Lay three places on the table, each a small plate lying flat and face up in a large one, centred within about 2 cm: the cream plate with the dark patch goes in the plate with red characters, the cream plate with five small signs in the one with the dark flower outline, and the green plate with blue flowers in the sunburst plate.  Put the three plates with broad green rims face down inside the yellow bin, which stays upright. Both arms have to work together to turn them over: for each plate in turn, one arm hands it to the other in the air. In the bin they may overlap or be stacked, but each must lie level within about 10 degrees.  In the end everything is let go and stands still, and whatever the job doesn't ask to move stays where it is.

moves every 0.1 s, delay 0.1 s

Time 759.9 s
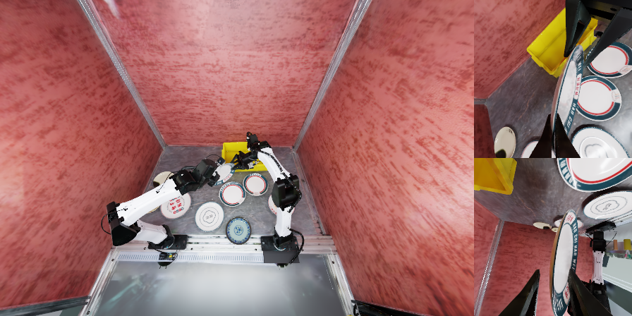C551 R492675373420560494518513402034 L471667359522567571573537442005

R500501500500500500466
R500501500500500500487
hold
R501501498
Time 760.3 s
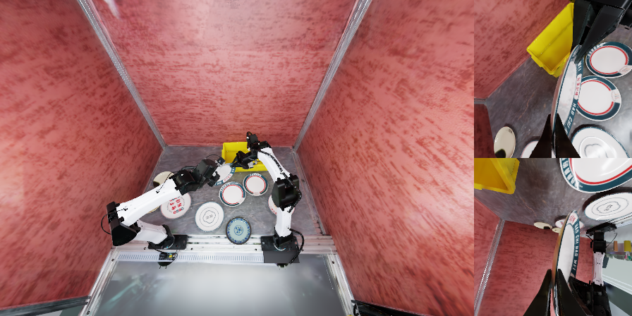C551 R492675373420560494518515403005 L471667359522567571573537442005

R501501498
R500495497498500502496 L500500501500500500526
R498488496499499504496 L500500501500500500526
R498487497500499504496 L497492491500500500521
R497487499502499505496 L494489481
R502482511511497506496 L491485473498500502505
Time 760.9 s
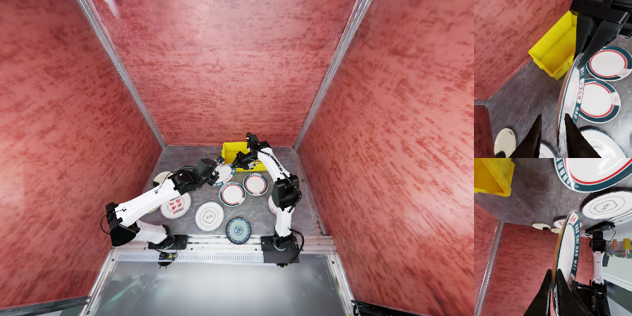C551 R493675372420560493517511402005 L471663358524564573573537443032

R506478523519496507496 L488485469497499502500
R510475533526494508496 L487496478496498504500
R513473542531494509496 L489508487495498505500
R513477545533493509496 L491517494494498506500
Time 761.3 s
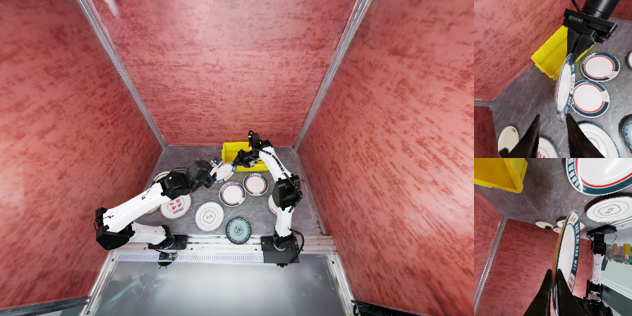C551 R496671378419559501519527406005 L470654351527562574573537443035

R511483545532491509496 L494519496494498506500
R509486545532490508496 L496517497495498505500
R509485545533490508496 L497516498495498504500
R509484545534490509496 L498515499496499504500
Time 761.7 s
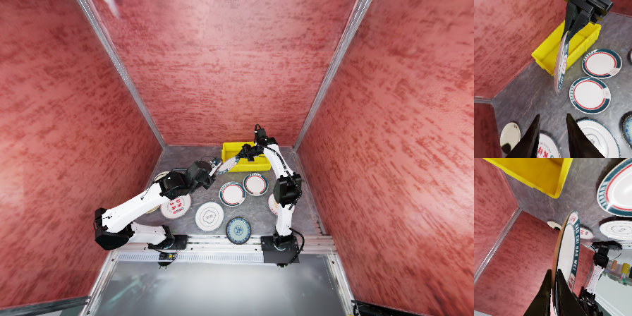C551 R501670389417555511522549416005 L468655350525564573573537443035

R510483544535490509496 L500513499496499503500
R510484545536490509496 L500511500497500502500
R511485545537490509496 L500508500
R511485546537490508496 L500504499
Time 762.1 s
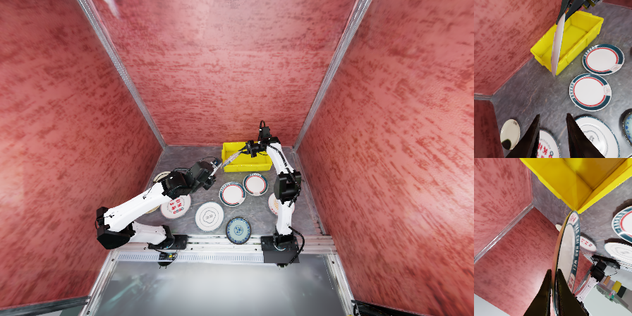C551 R505669399414549518523567429005 L468657350522566572573537443035

R511484546538490508496 L501503499
R511485546539490508496 L501502499
R512485544539490508496 L501502499
R512486543540490507496 L502500499
